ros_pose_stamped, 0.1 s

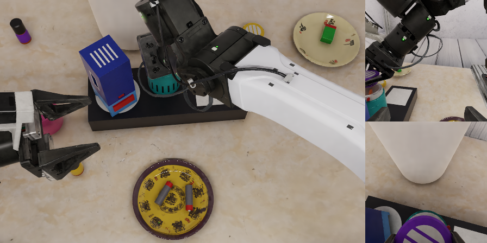R 404 19 193, 67 27 -69, 36 -93 -2, 51. L 235 128 226, 25 -96 9, -97 -25 1, 71. Camera 3 -2 745, 41 -2 -91, -1 -100 2
right_pose: {position: {x: 0.4045, y: 0.0189, z: 0.1932}, orientation: {x: -0.904, y: -0.163, z: -0.386, w: 0.078}}
right_gripper: {position: 0.0512}
left_pose: {position: {x: 0.2352, y: 0.1284, z: 0.2258}, orientation: {x: 0.536, y: -0.408, z: 0.583, w: 0.454}}
left_gripper: {position: 0.0709}

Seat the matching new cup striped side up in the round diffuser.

right_pose: {position: {x: 0.4081, y: 0.0204, z: 0.1766}, orientation: {x: -0.911, y: -0.163, z: -0.372, w: 0.066}}
right_gripper: {position: 0.0094}
left_pose: {position: {x: 0.2351, y: 0.1284, z: 0.2258}, orientation: {x: 0.536, y: -0.408, z: 0.583, w: 0.455}}
left_gripper: {position: 0.0717}
